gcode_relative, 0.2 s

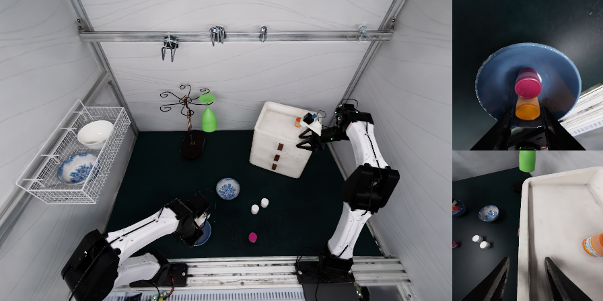R 446 -265 253, 32 70 -64, 91 -41 0, 52. L 124 198 47, 2 -1 -100, -64 -77 0, 43. Camera -130 65 879, 64 -1 -76, -2 -100 0

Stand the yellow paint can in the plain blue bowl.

T1 G91 G1 X0.0 Y0.0 Z0.0 A0.0 B0.0 C0.0 S51.9
T2 G91 G1 X3.1 Y-1.8 Z20.1 A-0.3 B-0.1 C0.0 S43.2
